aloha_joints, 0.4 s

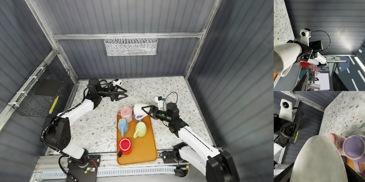R joints 19 52 23 13 -39 57, 247 -104 204, 49 84 -22, 23 -36 -90, 76. L joints -20 92 63 31 79 -93, 301 21 318, -15 -99 0, 2 0 100, 39. Camera -142 -37 874, 64 -2 -77, -4 -100 -1
[-0.347, 1.601, 1.094, 0.541, 1.375, -1.625, 0.43, 0.325, 0.915, 0.408, 0.230, -0.681, 0.993, 0.83]

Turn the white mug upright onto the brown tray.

[-0.347, 1.601, 1.094, 0.541, 1.377, -1.625, 0.42, 0.389, 1.062, 0.382, 0.837, -0.651, 0.912, 0.38]
